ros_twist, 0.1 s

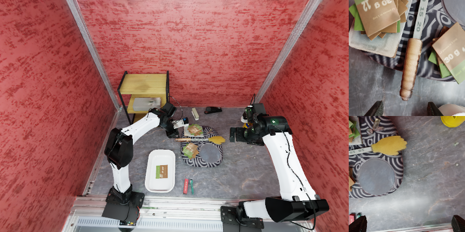R 285 -257 283, 34 1 -94, -1 -100 -1, 87. L 368 70 143, 16 -45 -88, -94 -35 1, 44. Camera -118 13 883, 64 10 -76, 14 -99 -1

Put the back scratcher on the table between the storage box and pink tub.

right_twist: {linear: {x: 0.000, y: 0.000, z: 0.000}, angular: {x: 0.00, y: 0.00, z: 0.00}}
right_gripper: {position: 0.087}
left_twist: {linear: {x: 0.014, y: -0.034, z: -0.021}, angular: {x: -0.03, y: 0.00, z: -0.23}}
left_gripper: {position: 0.044}
